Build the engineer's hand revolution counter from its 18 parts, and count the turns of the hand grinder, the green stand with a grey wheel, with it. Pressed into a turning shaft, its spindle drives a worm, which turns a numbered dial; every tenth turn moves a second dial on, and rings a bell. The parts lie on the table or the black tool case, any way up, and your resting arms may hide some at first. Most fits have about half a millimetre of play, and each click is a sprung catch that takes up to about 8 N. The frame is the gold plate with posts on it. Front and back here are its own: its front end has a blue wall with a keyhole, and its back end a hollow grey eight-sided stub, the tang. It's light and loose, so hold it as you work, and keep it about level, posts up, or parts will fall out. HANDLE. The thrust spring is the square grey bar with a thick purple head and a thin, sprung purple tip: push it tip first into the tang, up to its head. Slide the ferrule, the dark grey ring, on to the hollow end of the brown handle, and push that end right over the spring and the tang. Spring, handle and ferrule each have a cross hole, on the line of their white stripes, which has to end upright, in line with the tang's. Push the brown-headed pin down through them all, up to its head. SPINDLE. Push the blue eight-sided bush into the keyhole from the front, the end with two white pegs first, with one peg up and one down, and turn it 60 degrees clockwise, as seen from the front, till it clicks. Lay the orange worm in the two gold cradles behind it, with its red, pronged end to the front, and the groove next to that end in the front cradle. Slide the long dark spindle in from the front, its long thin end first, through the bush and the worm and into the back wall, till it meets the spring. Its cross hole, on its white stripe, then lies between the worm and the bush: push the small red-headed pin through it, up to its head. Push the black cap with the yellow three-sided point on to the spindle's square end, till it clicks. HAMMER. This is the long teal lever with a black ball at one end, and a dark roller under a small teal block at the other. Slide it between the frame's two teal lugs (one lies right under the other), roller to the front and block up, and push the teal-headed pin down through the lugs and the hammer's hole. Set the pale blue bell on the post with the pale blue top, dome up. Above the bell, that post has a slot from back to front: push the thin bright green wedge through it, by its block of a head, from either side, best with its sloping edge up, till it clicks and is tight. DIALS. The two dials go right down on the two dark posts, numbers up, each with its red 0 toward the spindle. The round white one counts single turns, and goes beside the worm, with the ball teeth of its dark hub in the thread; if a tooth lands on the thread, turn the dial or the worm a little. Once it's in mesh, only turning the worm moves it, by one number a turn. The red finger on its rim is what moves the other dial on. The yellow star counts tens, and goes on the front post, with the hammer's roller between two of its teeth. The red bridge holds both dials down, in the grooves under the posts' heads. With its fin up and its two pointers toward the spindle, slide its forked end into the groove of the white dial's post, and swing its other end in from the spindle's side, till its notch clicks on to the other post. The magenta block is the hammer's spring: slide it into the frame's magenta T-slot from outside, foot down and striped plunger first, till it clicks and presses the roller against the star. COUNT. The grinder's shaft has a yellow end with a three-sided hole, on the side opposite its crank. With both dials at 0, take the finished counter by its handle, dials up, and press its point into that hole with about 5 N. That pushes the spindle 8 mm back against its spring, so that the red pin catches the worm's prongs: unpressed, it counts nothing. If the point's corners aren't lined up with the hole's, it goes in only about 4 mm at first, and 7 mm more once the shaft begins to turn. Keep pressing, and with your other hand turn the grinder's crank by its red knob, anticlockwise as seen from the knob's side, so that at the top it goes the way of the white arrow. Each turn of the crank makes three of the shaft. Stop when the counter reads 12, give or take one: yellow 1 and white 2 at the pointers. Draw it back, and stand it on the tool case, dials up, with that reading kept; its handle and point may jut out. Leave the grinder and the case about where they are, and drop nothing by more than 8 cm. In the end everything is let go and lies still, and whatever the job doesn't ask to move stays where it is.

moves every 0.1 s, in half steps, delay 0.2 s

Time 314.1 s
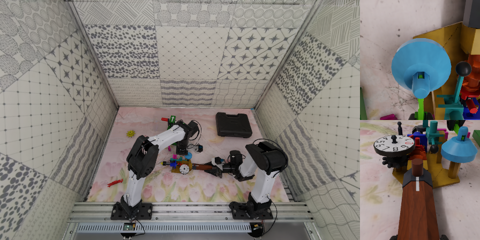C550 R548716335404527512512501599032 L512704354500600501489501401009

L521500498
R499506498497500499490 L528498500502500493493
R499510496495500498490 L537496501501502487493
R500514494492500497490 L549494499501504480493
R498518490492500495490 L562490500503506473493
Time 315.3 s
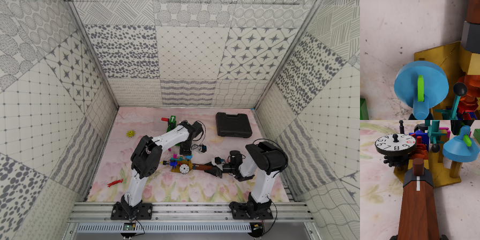C550 R548716335404527511512502599032 L517704353500600501489502401009

R491508486496492500490 L614476497503512452492
R494510489495496498490 L591482497502508461493
R497514493495498498490 L570488499501506470493
R500516494494500496490 L555492498502506476493
R500516494494500496490 L555492498502504476492
R498512494 L544494498501504480492
R499508496497500499490 L533494498501504485492
R499506498 L527496498500502489492
R500506500 L521496498501502491492
R500504500500500500490 L515498499500502494492
R500502500 L510498498500500496493
R501500502 L504500499499500498492
R501498504503500501490 L497500497500500500492
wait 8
R498498501503498501514 L499502498498500501515
R498498501503498501512 L499502498498500501515
R498500501503498501511 L499500498498500501512
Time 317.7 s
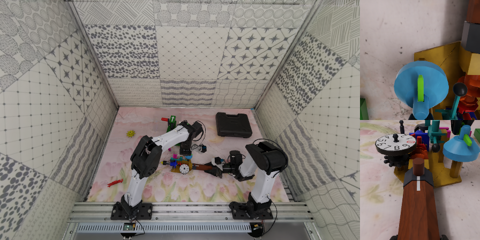C550 R548716335404527511512502599032 L516704353501600502489502401010

R500506500
R502510499497504497500
R504512499494504496500
R504512499494504496500
R504512499494504496500
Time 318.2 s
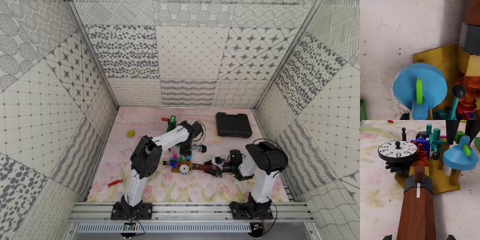C550 R547715336403524510510499599043 L517704353501600501489501401022

R527512486488502496500 L496478500499500503500
R549510473483500496500 L493454494500498504500
R553480482485502499500 L481432494499490503500
R543444494491500505500 L467420493499480503500
R517408511496498512512 L434404489501460502500
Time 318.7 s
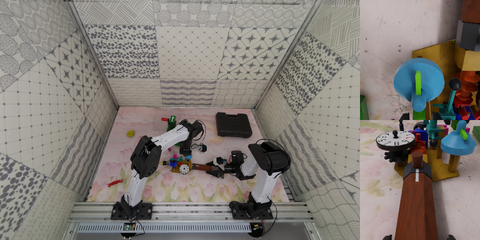C550 R552716335405528512513503599043 L517701353501600500490500401022

R502390523496498517512 L410382487502444499500
R492372529494498519518 L383374497505430496507
R488356535491500523512 L371380504505422496507
R485344540491500523517 L368400512503418497506
R485336540492500524511 L368418518503416497500
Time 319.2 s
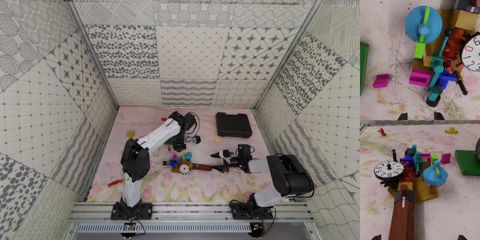C550 R555699341404522515515500599063 L503684352500600501517501401027

R486336542494500524508 L365438528503414497505
R485336540498500522500 L364450537505412496500
R485354534501500519500 L367468551507412495506
R487368528505500518500 L371482560509414495500
R490392519503500514500 L376502568509418496500
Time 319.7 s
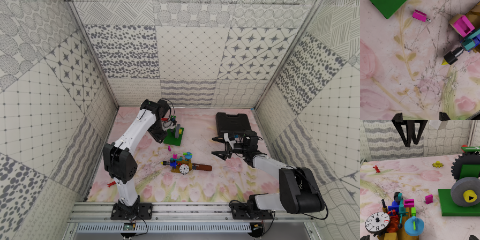C550 R553671351402510518518503598079 L475672359501600503567502426035

R492408514504500511500 L382520577509420496500
R493416511507500508500 L388542588507424497500
R493422511509500507500 L391556595507428497500
R494438507511500507500 L397562599509432496500
R496452501510500505500 L400564602512434498500
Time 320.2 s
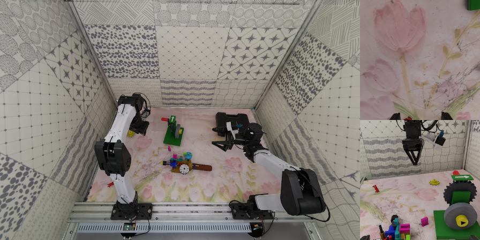C550 R551657355402503518518505598079 L449676371500600504596502471038

R497466499508500503500 L407568599512440498500
R497470499507500502500 L411572598511444500500
R497470499507500502500 L425564584509454501500
R497470499509500501500 L436556574509460501500
R499474498507500502500 L450542555507470502500
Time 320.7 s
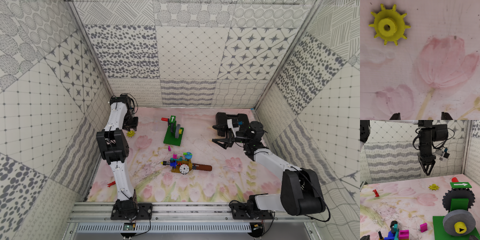C550 R551653356402501518518504598079 L431691387499600505600500510038

R501482497 L458530546507476502500
R501490497 L462526540507480502500
R500494500 L463526538505482502500
L469520527505486502500
L479512517503490503500
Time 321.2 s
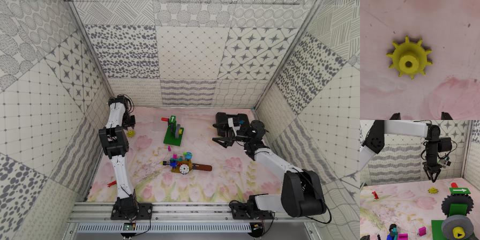C550 R551650356402500518518502598079 L423700396498600506597500526038

L484506508503494501500
L486502508
L486502508
L486502508
L486504508
L489504506
